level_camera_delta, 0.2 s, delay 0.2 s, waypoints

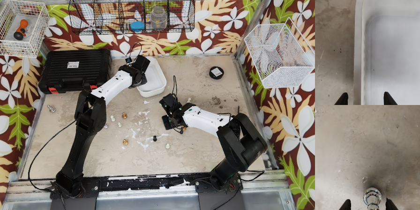R 57 856 394, -13 94 32, 94 1 35, 40. L -123 845 634, -9 85 52, 94 -10 33, 41. Camera 899, -1 87 50, 100 1 0

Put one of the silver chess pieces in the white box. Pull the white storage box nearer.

R504507499500500498460 L493497506502499502459
